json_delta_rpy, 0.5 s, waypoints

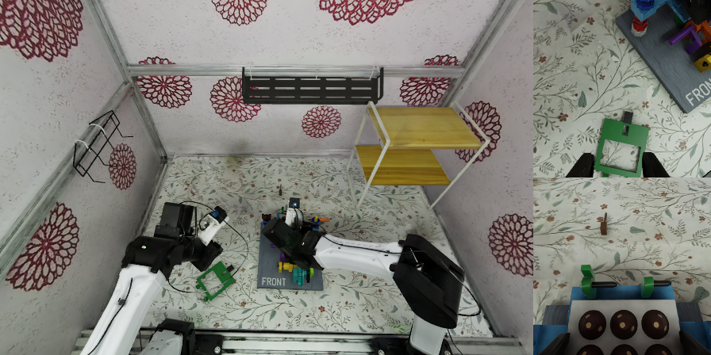R 340 8 107, 80 -2 -60, -4 -100 -2, 78. L 219 232 186, 43 -32 -85, -61 -79 -1, 33. Camera -74 76 833, 65 2 -76, 2 -100 -1

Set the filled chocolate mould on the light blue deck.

{"right": {"position": {"x": -0.1, "y": 0.4, "z": 0.8}, "rotation": {"roll": -0.4, "pitch": 0.6, "yaw": 0.4}, "grip": 0.46}, "left": {"position": {"x": -0.8, "y": 0.0, "z": -0.2}, "rotation": {"roll": -0.1, "pitch": -0.1, "yaw": 0.1}, "grip": 0.35}}
